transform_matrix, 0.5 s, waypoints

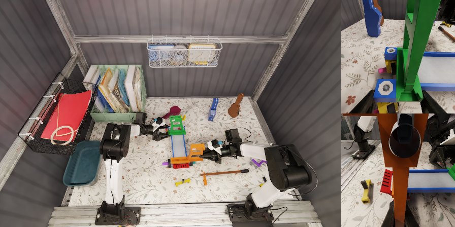R 247 -101 106, -6 97 -23, 100 6 -1, 10. L 427 73 56, 6 -96 -26, -100 -6 0, 58. Camera -107 67 894, 63 -1 -78, -2 -100 0
right matrix: -0.004 0.998 -0.056 0.247 0.226 0.055 0.973 -0.101 0.974 -0.009 -0.226 0.106; gripper: 0.010
left matrix: 0.019 -0.998 0.057 0.427 -0.263 -0.060 -0.963 0.073 0.965 0.004 -0.264 0.056; gripper: 0.058

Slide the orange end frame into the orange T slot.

right matrix: -0.004 0.999 -0.039 0.247 0.248 0.039 0.968 -0.099 0.969 -0.006 -0.248 0.106; gripper: 0.000
left matrix: 0.015 -0.998 0.057 0.427 -0.262 -0.059 -0.963 0.071 0.965 0.000 -0.262 0.056; gripper: 0.017
